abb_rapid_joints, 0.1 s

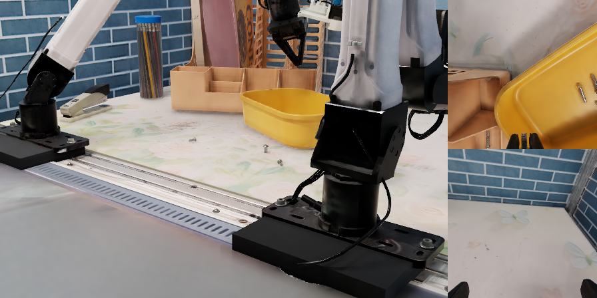R joints -2 88 13 65 4 -8, 367 -331 123, 98 -11 -19, -8 -99 15, 94. L joints -33 128 121 -64 -3 31, 433 37 139, 30 -13 -95, -86 -46 -21, 7. Camera -539 -562 296, 74 60 -30, 63 -78 0
T_ROB_R: MoveAbsJ [-1.9,88.2,12.6,65.1,4.1,-7.7], vmax, fine, tool0;
T_ROB_R: g_MoveTo 93.6;
T_ROB_L: MoveAbsJ [-32.6,127.7,120.8,-64.4,-3.2,30.9], vmax, fine, tool0;
T_ROB_L: g_MoveTo 7.0;

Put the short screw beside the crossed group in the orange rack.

T_ROB_L: MoveAbsJ [-28.7,137.1,130.9,-68.6,-5.6,34.6], vmax, fine, tool0;
T_ROB_L: g_MoveTo 0.0;
